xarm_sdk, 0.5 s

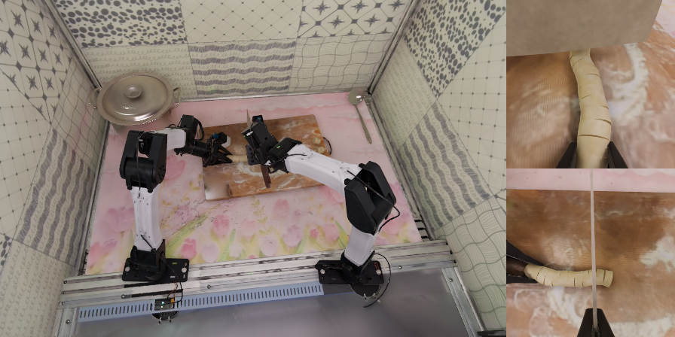R 367 -10 136, 63 15 -76, 23 -97 -1, 3. L 398 97 35, 0 -88 -47, -100 0 0, 24. Camera -185 20 944, 51 -1 -86, 1 -100 2
right.set_servo_cartesian([366.7, -10.3, 136.1, -179.6, -40.7, 12.9])
right.set_gripper_position(29)
left.set_servo_cartesian([398.0, 97.5, 35.0, 179.4, -61.7, -89.6])
left.set_gripper_position(221)

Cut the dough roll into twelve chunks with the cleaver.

right.set_servo_cartesian([364.2, -14.9, 123.2, -181.0, -39.3, 13.3])
right.set_gripper_position(0)
left.set_servo_cartesian([397.8, 97.6, 34.9, 179.4, -61.7, -89.5])
left.set_gripper_position(210)
